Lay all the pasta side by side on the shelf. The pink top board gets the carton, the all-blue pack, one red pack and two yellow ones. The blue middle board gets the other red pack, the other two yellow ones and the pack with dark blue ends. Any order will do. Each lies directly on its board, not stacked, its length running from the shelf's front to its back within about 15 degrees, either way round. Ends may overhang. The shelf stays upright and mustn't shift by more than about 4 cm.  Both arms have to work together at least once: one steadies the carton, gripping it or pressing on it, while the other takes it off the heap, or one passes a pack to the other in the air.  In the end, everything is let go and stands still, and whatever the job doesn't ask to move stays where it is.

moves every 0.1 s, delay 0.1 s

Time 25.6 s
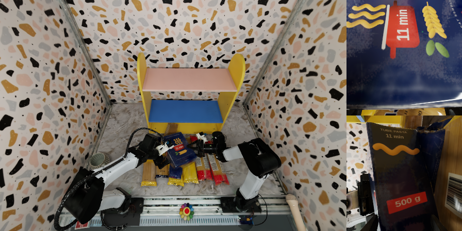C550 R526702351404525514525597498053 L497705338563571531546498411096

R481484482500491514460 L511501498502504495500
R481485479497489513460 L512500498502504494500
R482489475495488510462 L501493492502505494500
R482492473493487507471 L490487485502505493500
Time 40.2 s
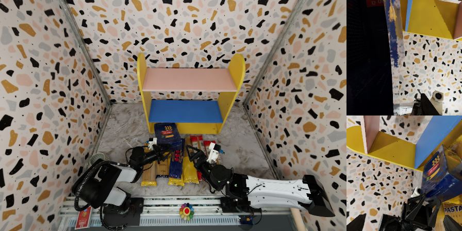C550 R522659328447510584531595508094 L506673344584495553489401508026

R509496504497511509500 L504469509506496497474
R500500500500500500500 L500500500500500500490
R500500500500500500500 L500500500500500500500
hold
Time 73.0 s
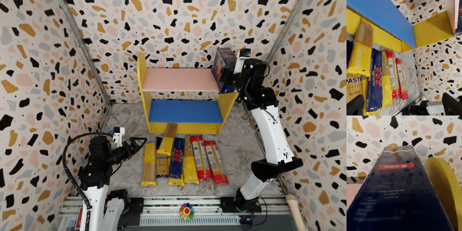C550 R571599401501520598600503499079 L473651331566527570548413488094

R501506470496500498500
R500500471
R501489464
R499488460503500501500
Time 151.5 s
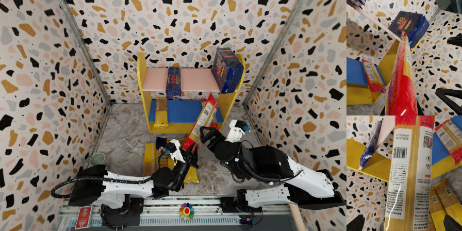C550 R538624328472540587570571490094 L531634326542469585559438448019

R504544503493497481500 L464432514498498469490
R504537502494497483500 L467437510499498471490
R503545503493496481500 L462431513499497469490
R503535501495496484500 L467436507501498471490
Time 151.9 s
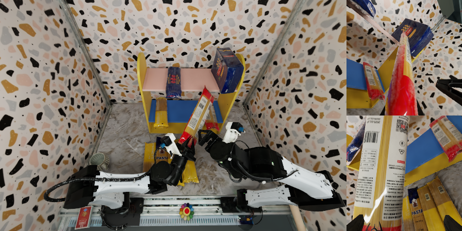C550 R538632328473545585575565489094 L527629331538470588556432452019

R502543502493495482500 L463431511500497469490
R503535501494496484500 L466436506501498471490
R505533501495497485500 L467437504502499472490
R503539501494495483500 L462433509502498470490
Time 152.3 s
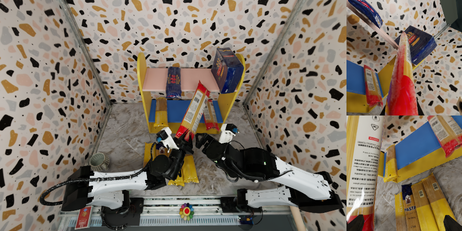C550 R536638329473550582579560489094 L524625336533471590552427457018

R505536501494496484500 L465436507503498472490
R504544502493495482500 L460430513502496469490
R505535501494496485500 L463434505503497470490
R504544502492495482500 L459429510503497468490
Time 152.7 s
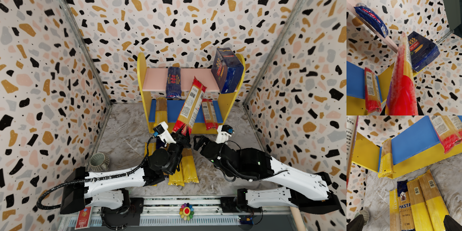C550 R536645329474555580583554490094 L521621341529473592549422461018

R505535501494496485500 L462433504504498470490
R506530500495497486500 L466436500505498472490
R506528499495498487500 L468438496506498473490
R505538501493496484500 L462435505505496471490
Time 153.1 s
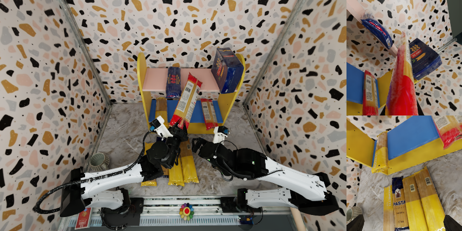C550 R535649330473557577585552491094 L518619345527475593546418465018

R506538501493497484500 L462435504506496471490
R507534500494498484500 L463435501507496472490
R505539500493496483500 L460434506506495470490
R506535500494497485500 L463436502506496471490
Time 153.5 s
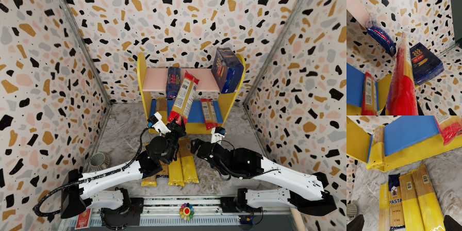C550 R534653330474561575588547492094 L516617349524477594543416469018

R508533500494497485500 L465435499508496472490
R506539500493496484500 L460433505507494470490
R507536500494497485500 L463436502507494472490
R508534499494498485500 L465437500508494473490
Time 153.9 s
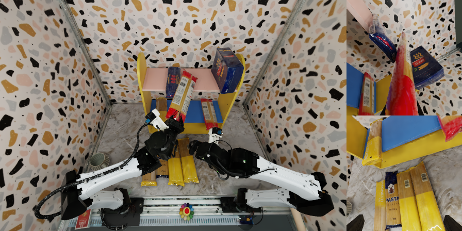C550 R533659331475564573590543493094 L512614353521479595539412472018

R509529499494498486500 L467441498509494474490
R508538500493497484500 L463444508506493473490
R507550501491495481500 L456444520504491470490
R508548500491495482500 L457445517505490472490
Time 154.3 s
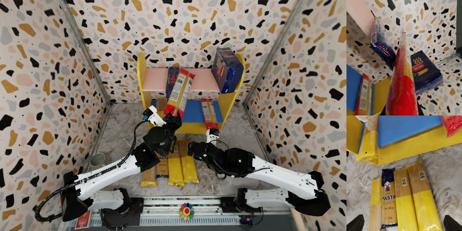C550 R533663331477567571592539494094 L509611358519481596533409475018

R507551500490494481500 L456450520503489472490
R508540499492495484500 L463455513504490476490
R507548499490494482500 L463461521502489476490
R507555499489494480500 L461466525501489476490
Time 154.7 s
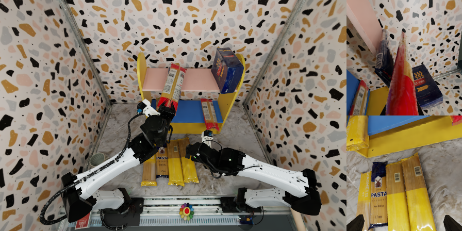C550 R531672332479572566595531497094 L502609366511485598524405483018

R507561500488493479500 L461471531500488476490
R509553498489494481500 L465472523502489479490
R510552498489493481500 L470476519502490482490
R510550498489493482500 L474478515503491484490
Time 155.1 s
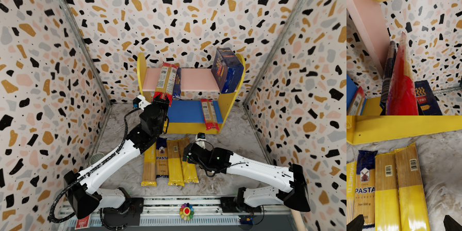C550 R529684333484578560598520500094 L496609376504491600513401491018

R511552497489494481500 L475479516503491486490
R512550496489494482500 L475480515503490488490
R514540494490495484500 L477480511503490490490
R516535495491496486500 L480479506504490492490
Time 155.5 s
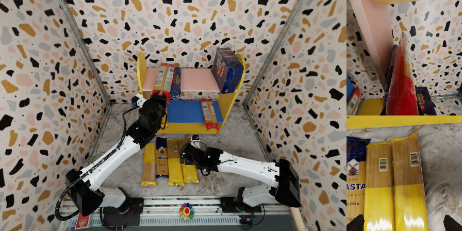C550 R528693334488583555599512504094 L493610380502495600506400495018

R517533494492497486500 L482478502505490494490
R518534494492497486500 L482478501506490494490
R519534493491498485500 L482478501506490495490
R520532493491498486500 L482477501507490495490
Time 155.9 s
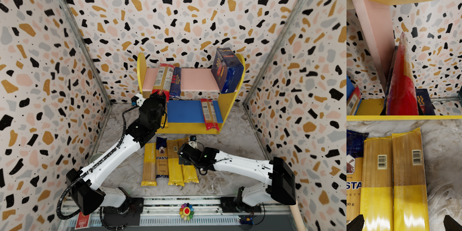C550 R527697335489584553599509507094 L493610381502496600505400496018

R520531493492498486500 L483478501507491495490
R519529493492498486500 L484479499506492495490
R520529492492498486500 L485479498506493495490
R521526492492499487500 L488479497506495495490
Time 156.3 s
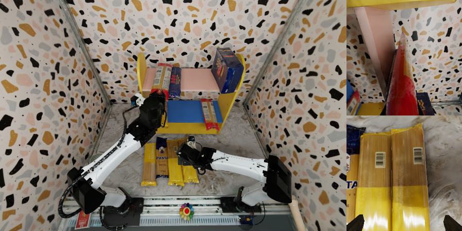C550 R526700335490585551599506508094 L491610382497496600505400496018

R522522492493499488500 L493480496506497496490
R522520492494500489500 L497480495506500496490
R522520491494500489500 L500481495506501496490
R522521491493500488500 L502482495506502496490
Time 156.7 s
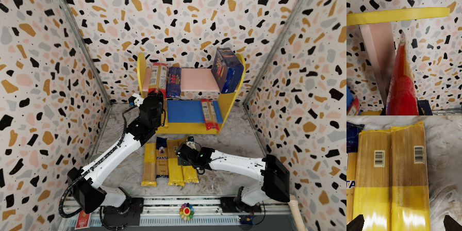C550 R526701335490585551599506509094 L488609383492495600505400496018

R523521491493500488500 L502485496505502496490
R522519491494500489500 L502488496504502497490
R518514492495500491500 L501492497503502498490
R512507494497500494500 L501495497502502498490
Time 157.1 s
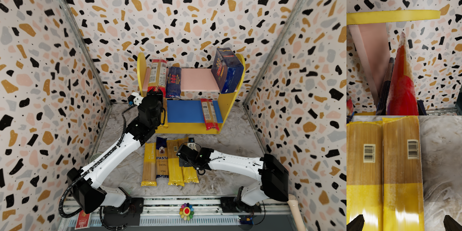C550 R530705333497588548600499508094 L488606382491492599502400492018

R506502497498500497500 L501498498
R503501499 L502499498
L501500498
L500501498
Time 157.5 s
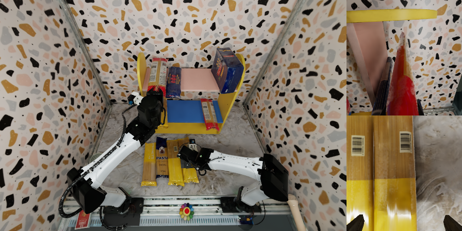C550 R532706333499589546600497508094 L488605382492491599502400491018

L499501498
L499501498
L500503499
L500505501
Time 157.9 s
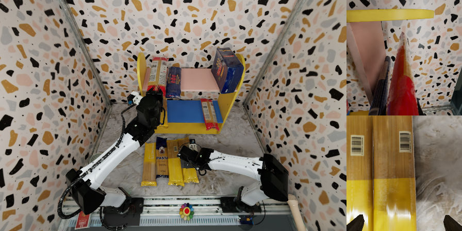C550 R532706333499589546600497508094 L488604381493490599501401490018

L501506502
L501506502
L501506502
L501506502
R495512502500498500500 L494513510497500501490
R492524504500497500500 L488520519496500502490
R493536506500497500500 L487526521496500502490
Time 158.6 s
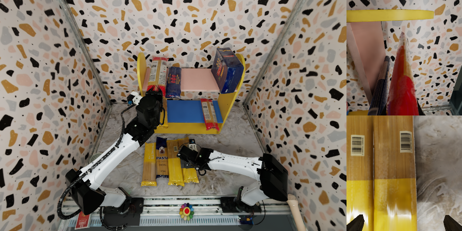C550 R531709333499589546599496509094 L487605383494490599500400490018

R495541508 L488528521495500501490
R494532509502499503500 L497527516496501501490
R492523510502499504500 L503523512496503500490
R496515507502499503500 L505517509498502500490
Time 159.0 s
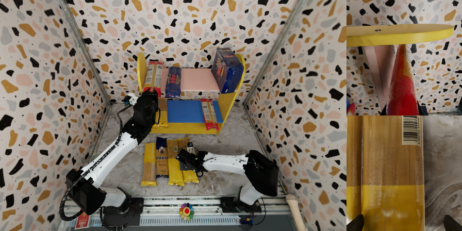C550 R530720335499589545599496511094 L482612387493495600501400495018

R501510504 L504511508
R512505502 L502507507500500500540
R520504502 L501504507500499500540
R528503502 L500507507499499501540
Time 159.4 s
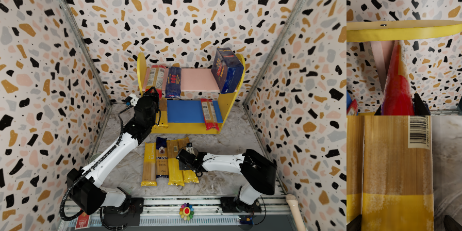C550 R530722336494588546599500512094 L483611387494492599498400491056

R531502502500500497500 L501517507495499503539
R527501500500500496500 L501520508493499504533
R515501498500497496500 L502522508492499505514
R506501496500494496500 L503527508490499506500
